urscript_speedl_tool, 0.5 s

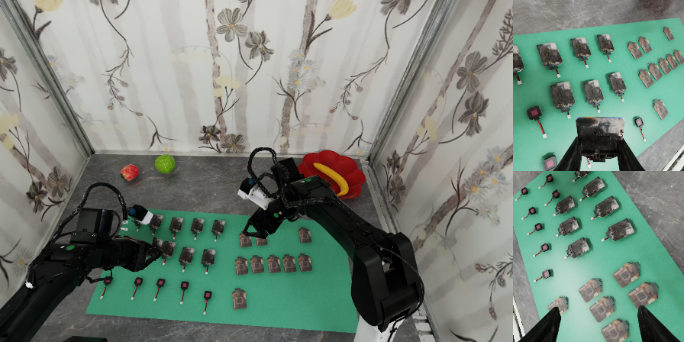R 19 715 440, -59 80 8, 48 27 84, 70. L -247 732 362, 52 74 42, 84 -35 -42, 33. Camera 874, 3 74 67, 100 -4 0

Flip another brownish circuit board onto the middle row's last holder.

speedl(in_tool([-0.027, 0.090, 0.068, -0.19, -0.47, -0.52]), a=5) # right
rq_move(68) # right
speedl(in_tool([-0.021, -0.094, 0.056, 0.39, -0.45, -0.25]), a=5) # left
rq_move(196) # left
